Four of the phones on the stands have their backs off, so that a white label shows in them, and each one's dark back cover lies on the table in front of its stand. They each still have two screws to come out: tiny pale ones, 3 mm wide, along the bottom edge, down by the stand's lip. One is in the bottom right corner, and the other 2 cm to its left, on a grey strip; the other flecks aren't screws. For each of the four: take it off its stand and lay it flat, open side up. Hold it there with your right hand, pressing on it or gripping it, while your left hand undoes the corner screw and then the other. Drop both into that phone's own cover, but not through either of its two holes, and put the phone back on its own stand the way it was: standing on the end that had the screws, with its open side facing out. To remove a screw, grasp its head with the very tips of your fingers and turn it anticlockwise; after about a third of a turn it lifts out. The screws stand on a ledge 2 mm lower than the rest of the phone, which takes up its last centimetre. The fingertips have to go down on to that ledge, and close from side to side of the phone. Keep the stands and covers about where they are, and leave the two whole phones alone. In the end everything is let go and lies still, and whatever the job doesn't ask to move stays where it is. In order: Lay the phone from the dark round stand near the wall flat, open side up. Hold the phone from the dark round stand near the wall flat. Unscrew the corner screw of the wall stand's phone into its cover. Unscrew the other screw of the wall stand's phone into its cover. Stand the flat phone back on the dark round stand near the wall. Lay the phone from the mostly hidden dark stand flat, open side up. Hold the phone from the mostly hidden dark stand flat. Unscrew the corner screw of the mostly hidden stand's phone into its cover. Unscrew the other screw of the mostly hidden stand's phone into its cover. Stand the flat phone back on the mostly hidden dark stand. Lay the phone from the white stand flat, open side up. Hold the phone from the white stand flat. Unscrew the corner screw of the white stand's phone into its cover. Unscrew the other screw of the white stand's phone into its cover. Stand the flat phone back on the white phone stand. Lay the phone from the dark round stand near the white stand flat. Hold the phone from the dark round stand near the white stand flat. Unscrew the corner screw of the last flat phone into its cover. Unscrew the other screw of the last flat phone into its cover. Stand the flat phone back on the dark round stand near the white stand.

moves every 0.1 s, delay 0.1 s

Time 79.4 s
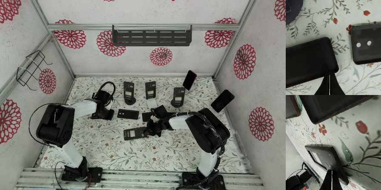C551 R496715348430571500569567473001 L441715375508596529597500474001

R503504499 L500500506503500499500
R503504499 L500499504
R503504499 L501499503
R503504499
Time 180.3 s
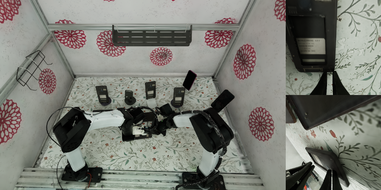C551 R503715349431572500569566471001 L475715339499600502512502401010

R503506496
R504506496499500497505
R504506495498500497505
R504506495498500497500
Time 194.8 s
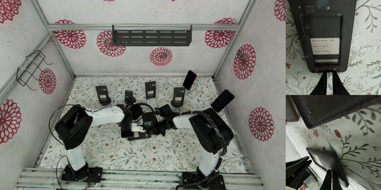C551 R502715349430571501569568474001 L473715344497600500513501401010

R505505497497501497500 L497506496498500502500
R505505497498501497500 L497506496497500502500
R505504497498501498500 L498505497
R505504497497501498500 L498504497
R505505497497501497500 L498503498
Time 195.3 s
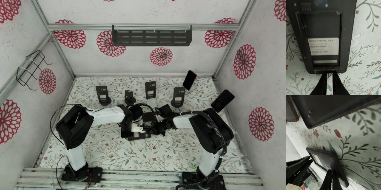C551 R502715349430571501569568474001 L473716343496600499513500401010

R505505497498501497500 L499502498
R505505497498501497500 L499502498
R505504497497501498500 L499502499
R505504497497501498500 L499502499
R505505497498501497500
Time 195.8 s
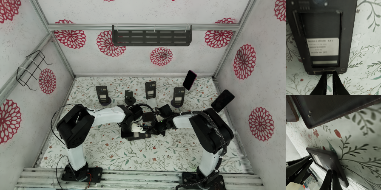C551 R502715349430571501569568474001 L472717343496600499512499401010

R505505497498501497500
R505504497498501498500
R505504497498501498500 L500500499500500500490
R505505497497501497500 L500500499500500500490
R505505497497501497500
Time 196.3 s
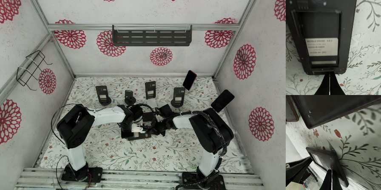C551 R502715349430571501569568474001 L472717343495600499512499401001

R505504497497501498500
R505504497498501498500
R505504497498501498500
R504504497498500498500
R504504497497501498500
R504504497498501498500
R504504497498501498500
R505504497498501498500 L500500500500485500500
R505504497498501498500 L500501500500472500500
R505505497497501498500 L500501499500454500500
R504505497497501498500 L500501499500442500500
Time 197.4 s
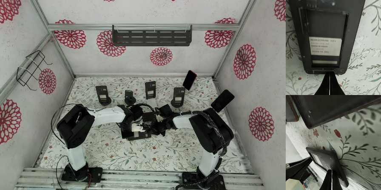C551 R502715349430571501569568474001 L472717343496600498525500403001

R504504497498500498500 L500501499500433500500
R504504497498500498500 L500501499500429500500
R504504497498501498500 L501500499500428501500
R504504497498501498500 L501500499499427500500
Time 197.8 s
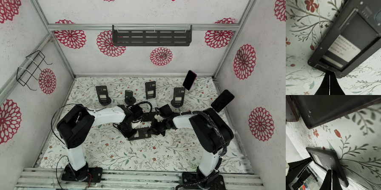C551 R502715349430571501569568474001 L473717342496600497569501428001

R505505497497501497500 L501500499499427500500
R505504497497501498500 L501499499500427500500
R505504497498501498500 L501498499499430500500
R504505497498501498500 L500499500499432500500
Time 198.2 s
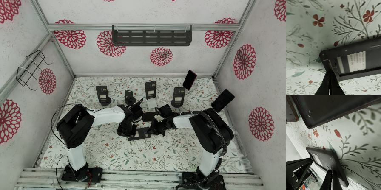C551 R502715349430571501569568474001 L474716342498600496600502495001

R504504497498500498500 L500499500499439499500
R505504497498501498500 L500499500500446499500
R505504497497501498500 L499497499500461499500
R504504497498501498500 L499494499500474499500
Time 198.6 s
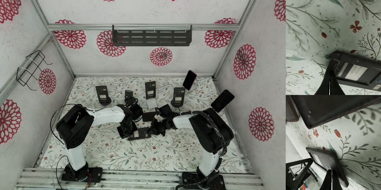C551 R502715349430571501569568474001 L474716342500600496588502548001

R504504497498500498500 L499487499500487498500
R504504497498500498500 L499480500500495497500
R505504497498501498500 L499475507502507497500
R504504497498501498500 L499474513504517497500
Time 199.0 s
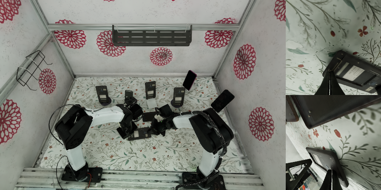C551 R502715349430571501569568474001 L475715342501600496581502559001

R504499497 L500478525508529499500
R504493498 L500483531511538500500
R506483498500500499500 L501487541515548501500
R506473499502499501500 L502490549517554502500
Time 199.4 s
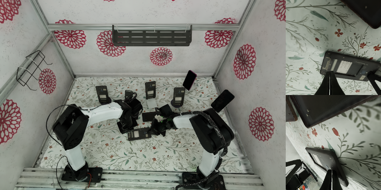C551 R503715348431573500570566472001 L476709348504600501593496536001

R512468496504497503500 L502493555519556503500
R517462495507495506500 L503494558521556503500
R529463488509494507500 L503495553520550503500
R537465481509493508500 L503494550518545502500
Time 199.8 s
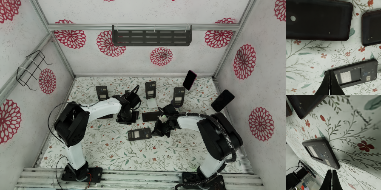C551 R511711344435576499573562471001 L476708361508599512599494485001

R538469477507493508500 L504496544516535501500
R535471477506494508500 L505498539514528500500
R525474481504495508500 L504504530511519500500
R519477484503495508500 L505508525508513499500
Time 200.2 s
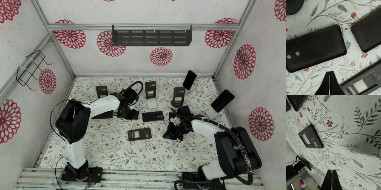C551 R527706337436577501574562472001 L475709371511598519588499453001

R509479490502496509500 L504510519506507498500
R503481494503497509500 L502510514504504498500
R496482499504497509500 L501508510504502498500
R493482503505497509500 L500509507503501499500
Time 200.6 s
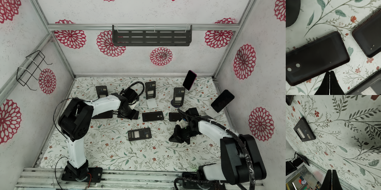C551 R533705332436577499574560470001 L476712374513597520584500446001

R491482507506498509500 L499510506
R490482509507498510500 L499509507
R490482511507498510500 L499506507
R490482511507498509500 L499504506
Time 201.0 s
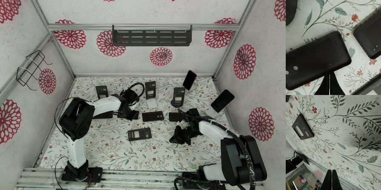C551 R534705331436577497574560470001 L476714374513597520584500446001

R491484510507499508500 L499503506
R492486510506499507500 L499503506
R494490509505499505500 L499502506
R497494507503500503500 L500501504
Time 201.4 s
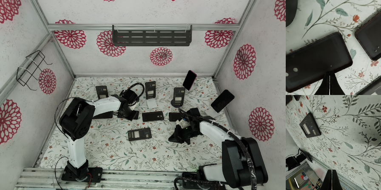C551 R532702331432573499571565472001 L475715374513597521584500446001

R499498504 L500500502
hold
hold
hold
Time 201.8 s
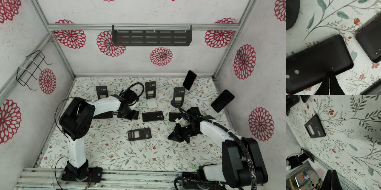C551 R531700333430571501569568475001 L476715376514596523584500446001

hold
hold
L499500500499500500540
L499500500499500500540
L499500500499500500540
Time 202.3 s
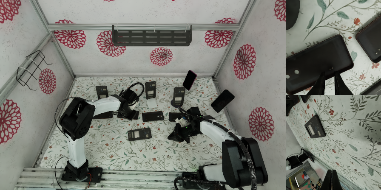C551 R531700333430571501569568475001 L476715376514596523584500446028

L500500500500500500540
L500500499500500500540
L500500499500500500526
L500500499500500500510
